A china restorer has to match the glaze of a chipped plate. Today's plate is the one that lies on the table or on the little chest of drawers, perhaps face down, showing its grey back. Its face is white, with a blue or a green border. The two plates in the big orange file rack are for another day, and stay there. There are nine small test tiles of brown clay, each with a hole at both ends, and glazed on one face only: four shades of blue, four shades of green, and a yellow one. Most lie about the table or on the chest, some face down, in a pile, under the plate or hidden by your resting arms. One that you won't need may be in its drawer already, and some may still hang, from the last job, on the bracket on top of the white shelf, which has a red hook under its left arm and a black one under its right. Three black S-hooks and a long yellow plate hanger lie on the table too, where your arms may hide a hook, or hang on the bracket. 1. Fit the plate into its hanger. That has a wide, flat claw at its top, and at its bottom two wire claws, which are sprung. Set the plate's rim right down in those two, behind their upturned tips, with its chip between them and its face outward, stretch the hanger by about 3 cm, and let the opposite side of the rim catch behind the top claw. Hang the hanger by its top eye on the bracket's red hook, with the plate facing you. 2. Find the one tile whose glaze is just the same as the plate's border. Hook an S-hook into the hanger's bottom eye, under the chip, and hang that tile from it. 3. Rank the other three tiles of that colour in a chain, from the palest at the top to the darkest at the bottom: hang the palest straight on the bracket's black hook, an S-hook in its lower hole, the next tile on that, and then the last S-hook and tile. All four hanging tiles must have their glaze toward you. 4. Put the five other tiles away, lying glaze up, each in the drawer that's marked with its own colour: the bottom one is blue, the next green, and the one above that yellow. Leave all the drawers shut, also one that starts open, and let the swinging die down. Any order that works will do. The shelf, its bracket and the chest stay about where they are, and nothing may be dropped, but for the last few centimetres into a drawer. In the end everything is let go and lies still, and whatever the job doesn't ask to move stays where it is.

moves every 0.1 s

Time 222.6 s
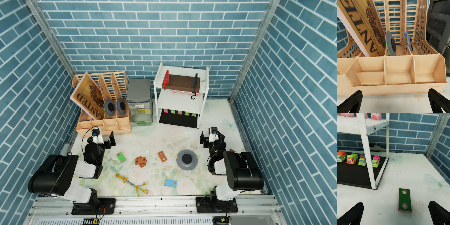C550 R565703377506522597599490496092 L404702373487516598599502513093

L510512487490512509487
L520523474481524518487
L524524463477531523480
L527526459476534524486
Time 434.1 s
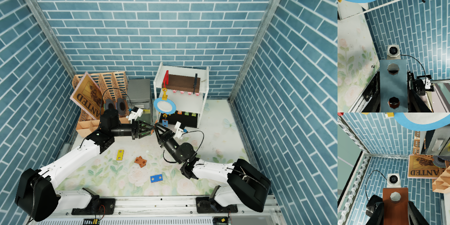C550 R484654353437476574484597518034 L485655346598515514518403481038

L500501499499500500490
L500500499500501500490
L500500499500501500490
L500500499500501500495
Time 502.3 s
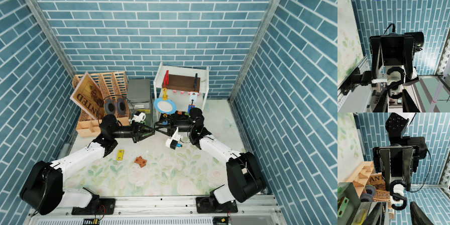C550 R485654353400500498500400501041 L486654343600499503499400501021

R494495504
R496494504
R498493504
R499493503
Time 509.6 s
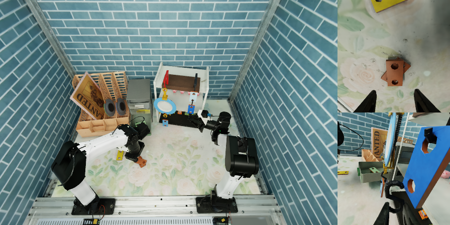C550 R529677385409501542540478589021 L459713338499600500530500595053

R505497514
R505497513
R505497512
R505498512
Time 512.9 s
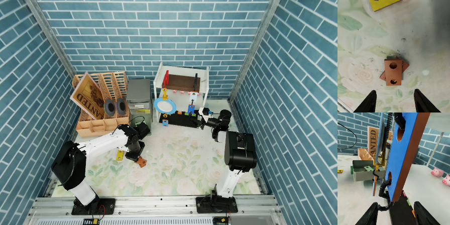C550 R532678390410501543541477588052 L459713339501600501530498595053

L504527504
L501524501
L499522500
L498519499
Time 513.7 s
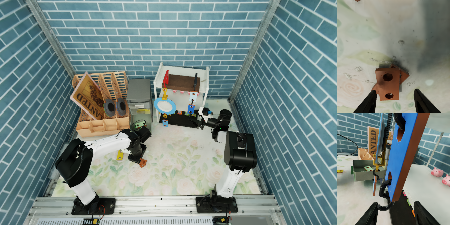C550 R532678390410501543541477588052 L461722340502600503530496595053

L495515495498500502500
L494515494498500503500
L493516493497500503500
L494513494497500503500
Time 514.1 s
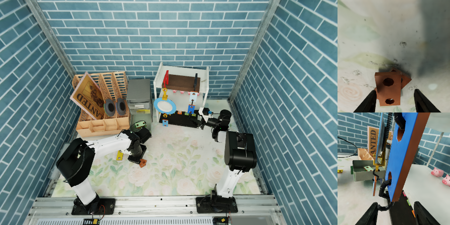C550 R532678390410501543541477588052 L460724340502600503530497595053

L494511495498499503500
L495509495498499502500
L495508495
L494508495498500502500
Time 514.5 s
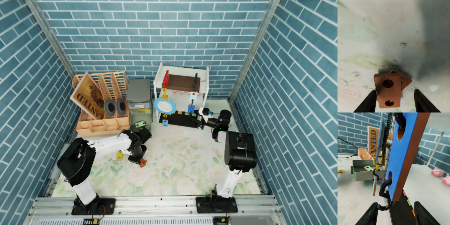C550 R532679390410501543541477588052 L460725340502600503530497595053

L494508494498500503500
L495507495498500502495
L496504497499499502495
L498502499500500501490
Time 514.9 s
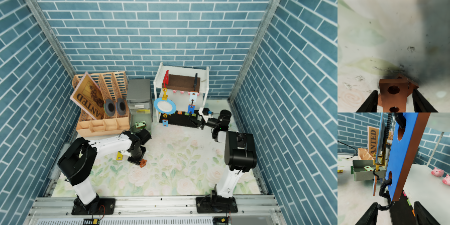C550 R532679390410501543541477588052 L459727339500600501530499595048

L499500500500500501490
L499500500500500501490
L499500500500500501490
L499500500500500500490
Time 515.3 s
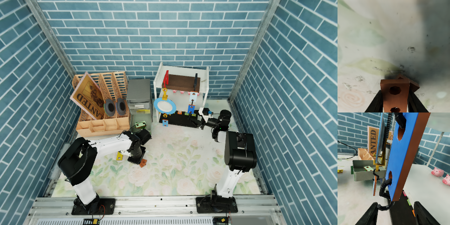C550 R532679390410501543541477588052 L459727339500600501530499595034

L499500500500500500490
L499500500500500500490
L499500500500500500495
L499500500500500500495
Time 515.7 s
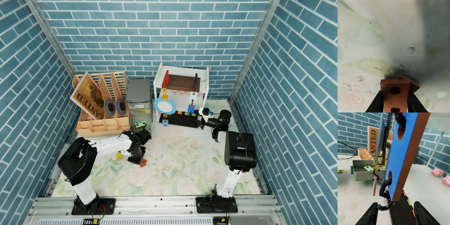C550 R532679390410501543541477588052 L459727339500600501530499595033

L499500500500500500495
L499500500500500500505
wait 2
R513501490498499500500 L500483500
R527502480497498500500 L500466499500501501500
R530503463484496505500 L508450506509508493500
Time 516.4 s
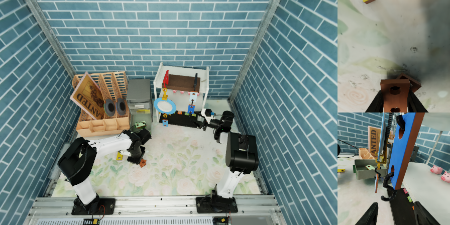C550 R535679388410501543542478588052 L458726338499600499530502595033

R524504452473494510500 L519438514520515484500
R504500446464491514506 L524436515527520478500
R491496446460491516506 L527441514529523476500
R477490452457491517506 L527448514529524476500
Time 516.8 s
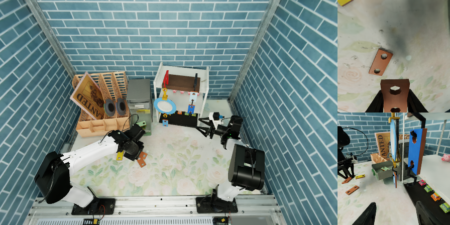C550 R539676372408503539539507592058 L463706341519596522543472586033

R467488457456491518500 L530448516529525475500
R460487465454492519500 L533443517531525473500
R455484470454492519500 L535438518533526472500
R456477478456494517500 L533435518534525471500
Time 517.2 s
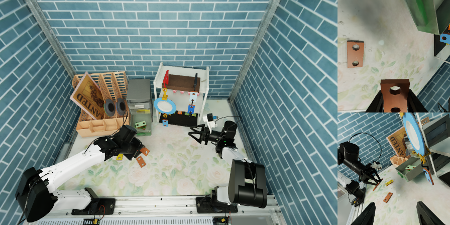C550 R526672358404502528525551582059 L468694343544581538550442565033

R457472483458496516500 L533432518535526471500
R457471485458497516500 L534428516537526470500
R457474487457498517500 L534425514538527470500
R457475489458498516500 L532421512539527469500
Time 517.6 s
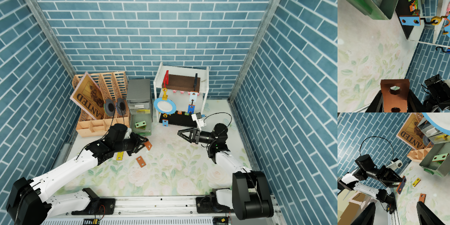C550 R512665350402499519512578562059 L474684346566561544546421540033

R458475490460498516500 L530417510541527469500
R463476491467498513500 L528416507541527469500
R468477492473498511500 L527415504542527469500
R481482499484500508500 L524427505537524473500
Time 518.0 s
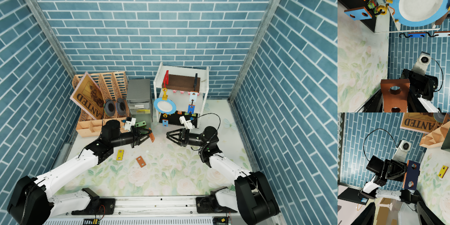C550 R497660343401495513498596527059 L481667351588525540526404504033

R492485504492502506500 L520438504533521476500
R499487508498503504500 L513450500526516482500
R500488507501503503500 L507457495521511487500
R499489506502502503500 L502462493517508490500
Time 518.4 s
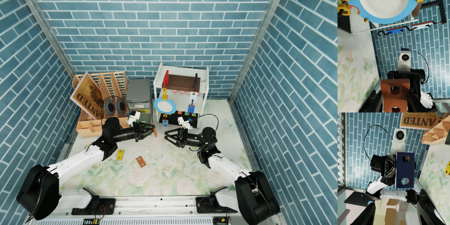C550 R496659343401494514496598520059 L485661353594509532513402487033

R499489505503501502500 L501468493514505493500
R499490505503501502500 L500473495511504494500
R500493504 L500475496510503495500
R499499503 L499477496509503495500
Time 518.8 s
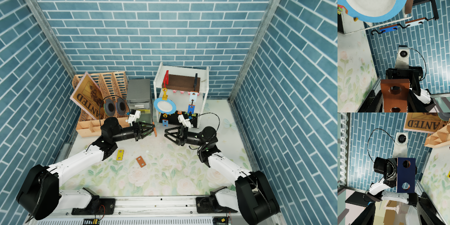C550 R496656344402491515495597523059 L485658352595505530510402482033

R499502502 L499480498508502496500
R499502501 L499483498506501497500
L500487499504500498500
L500491500503500499500
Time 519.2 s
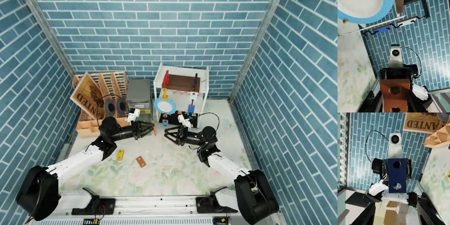C550 R496657344402491515495597523059 L485654351596500528507403477033

L500495501
hold
L500502501
L500502501
L500502501
L500502501
L500503501
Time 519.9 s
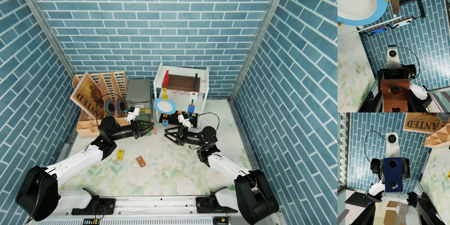C550 R496657344402491515495597523059 L485653351596499528507403475033

L500503501
L500503501
L500503501
L500502501
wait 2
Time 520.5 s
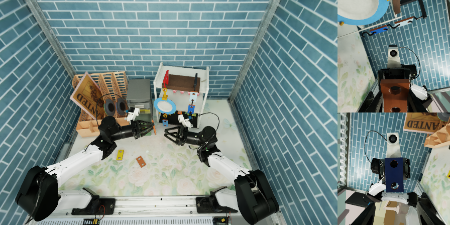C550 R496657344402491515495597523059 L485653351596500528507403476033

hold
hold
R491499503501500500500
R483497505502501501500
R478497507
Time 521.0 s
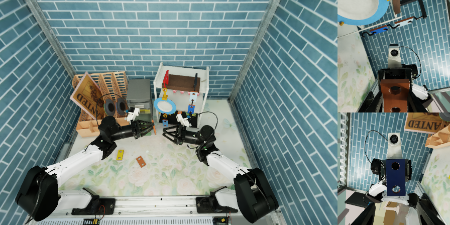C550 R493656345402491515494597523059 L485653351596500528507403476033

R485500506
R488500506
R489499505
R487500504
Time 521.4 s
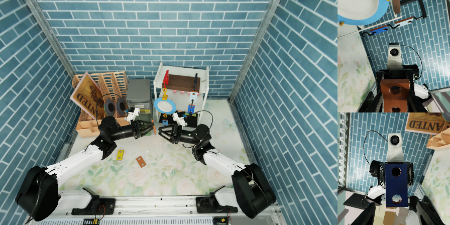C550 R489655345402490515494597524059 L485653351596500528507403476033

R490501504
R492502503500500500500
R491502503
R490502501
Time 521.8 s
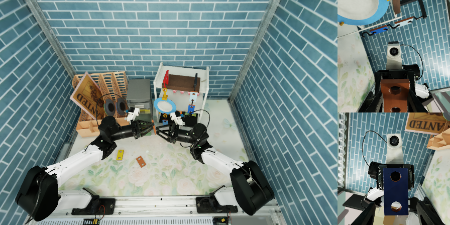C550 R486655346402490515494597524059 L485653351596500528507403476033

R490500501
R493500501
R496500501
R498502501
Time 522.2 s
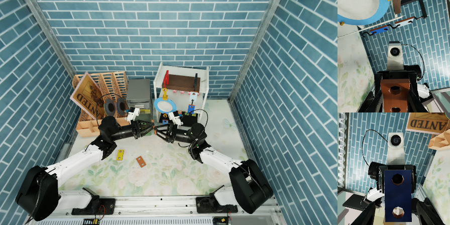C550 R484654346402490515493597524059 L485653351596500528507403476033

R498503501
R498503500
R498503500
R499502500500499499495
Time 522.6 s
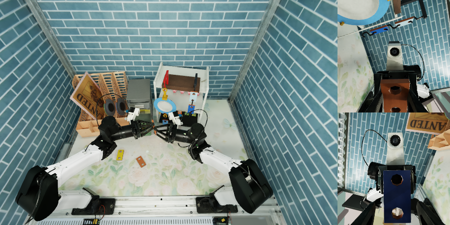C550 R484655346402490515494597524059 L485653351596500528507403476033

R499502500500500500495
R500501500500500500490
R500500500500500500490
R500500500500500500490
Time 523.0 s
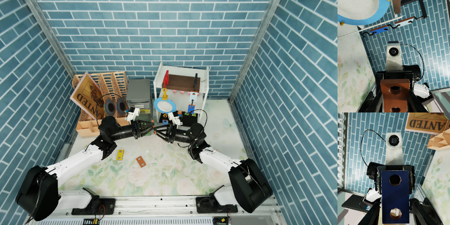C550 R483655346402490515494597524046 L485653351596500528507403476033

R500500500500500500490
R500500500500500500490
R500500500500500500490
R500500500500500500490
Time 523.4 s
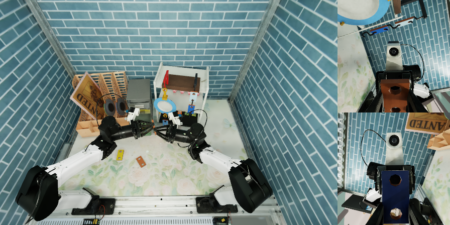C550 R483655346402490515494597524034 L485653351596500528507403476033

R500500500500499500490
R500500500500500500495
R500500500500500500495
R500500500500500500495
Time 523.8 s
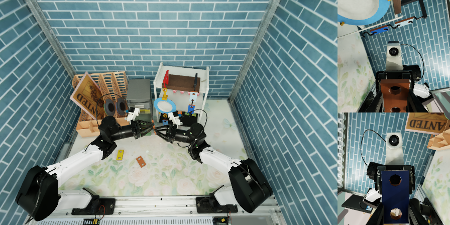C550 R483655346402490515494597524034 L485653351596500528507403476033

R500500500500500500505
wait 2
L500500499500500499518
L500500499500500499518
L500500499500500500512
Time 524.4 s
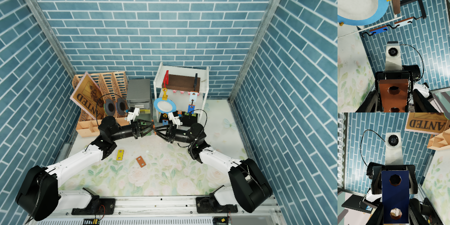C550 R483655346402490515494597524034 L485653351596500528507403476050

hold
hold
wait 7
R513509505502504495500 L484507494498500502500
R526519510503509490500 L468513489496501503500
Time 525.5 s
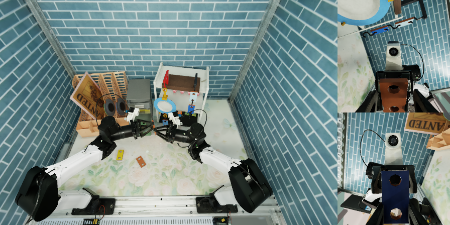C550 R483656346402491515495597525034 L484653351596500528507403477051

R533525514507517482500 L458529486491497512500
R536528516511524476500 L460541484486494520500
R532529516513526472500 L474552483481493528500
R532533519513529470500 L481562485476491533500
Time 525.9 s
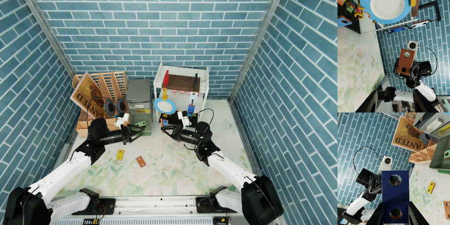C550 R494659351407506537520591537034 L471662348591520535525404489051

R534535524512531470500 L484563490475489536500
R536530525513532470500 L483562490476488537500
R537526525514532470500 L483562489476488537500
R537523523515532471500 L481563490475486538500
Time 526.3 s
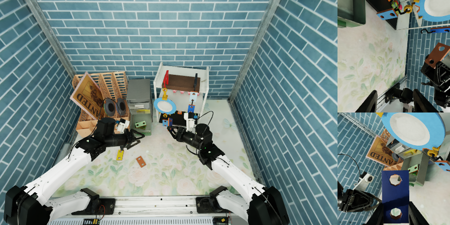C550 R503666358426521564554575538034 L469677345575555536554417514051

R538522523516533471500 L480562490475486538500
R540521523516534472500 L478558490476485537500
R542521522515534472500 L477556490477485537500
R543517522516534473500 L476554489477484537500
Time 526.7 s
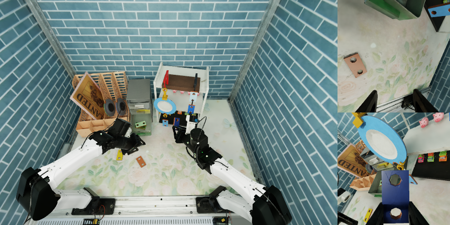C550 R511672364454527585581551528034 L466694343547584525576446537051

R542513522518534474500 L477552489477485537500
R541511521519534475500 L477550488478485537500
R540508519520534476500 L479546488479487534500
R540502518521534478500 L481542488481488531500
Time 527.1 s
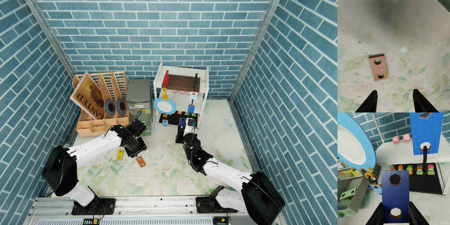C550 R520680371487521597597521508034 L463710342516598509582482554051

R537508516518531478500 L484527490487491522500
R534514514515528479500 L486513490492494514500
R526507507511520486500 L487503491496496509500
R518495500509512494500 L490500492497498507500
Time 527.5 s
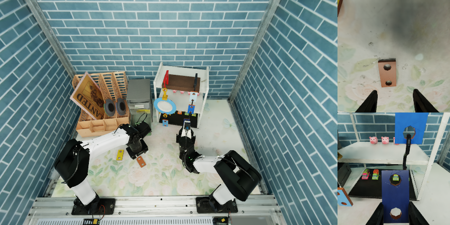C550 R527688376513512598599497487034 L461715341505600503581495559051

R512484497508507501500 L492500493497498506500
R508487496506504503500 L493500493497499505500
R506493496504502502500 L494501494498499504500
R504495496503501502500 L495502495498500503500
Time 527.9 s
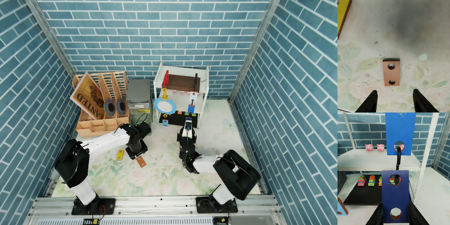C550 R529684376517506598599498483034 L460714340501600501580498559051

R504497497 L497502497
R502498498 L498502498
hold
hold
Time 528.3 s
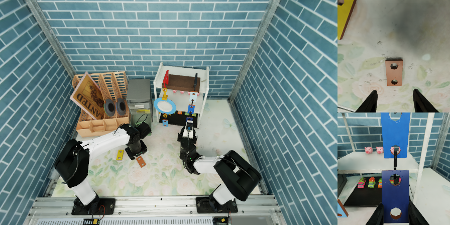C550 R530683375517505598598500483034 L459714339500600501580500560051

R500502500
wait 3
R501502504
R501502508
R502503512500500500500
R502504514
R500503513
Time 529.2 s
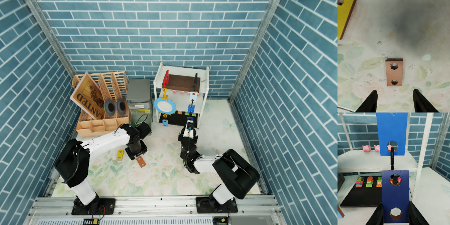C550 R531685376518506598598499482034 L459715339500600500580500560051

R497499510
R496497511
R497498514
R498501516
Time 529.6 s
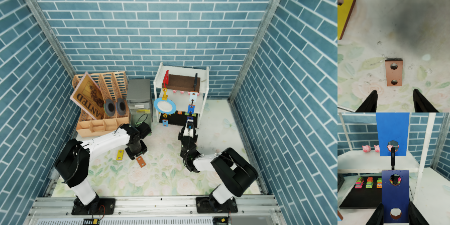C550 R531685378518505598598499482034 L459715339500600501580500560051

R499502516
R498502516
R498501516
R498500516
